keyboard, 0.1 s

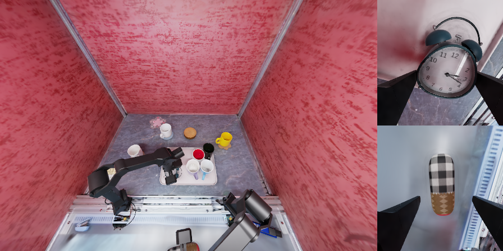R -13 690 -137, -15 99 -2, -13 0 99, 86. L -119 750 225, -1 100 -1, 31 -1 -95, 86. Camera 795, 1 77 64, 100 -1 0

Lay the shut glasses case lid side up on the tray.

R> f13 s2 q1 x1 L> a1 r12 x1
